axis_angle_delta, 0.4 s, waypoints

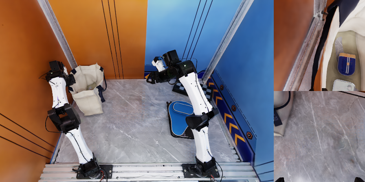R 432 -44 323, 41 54 -74, 48 -82 -32, 79. L 511 527 231, 60 18 -78, 36 -93 6, 6. Camera -136 55 879, 65 0 -76, -1 -100 -1

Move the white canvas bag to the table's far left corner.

right position: 0.0 0.0 -0.1; rotation: 0.27 -0.42 0.86 0.3; gripper: 8.0
left position: 0.4 -0.4 -0.3; rotation: -0.79 -0.39 -0.47 2.4; gripper: 0.0
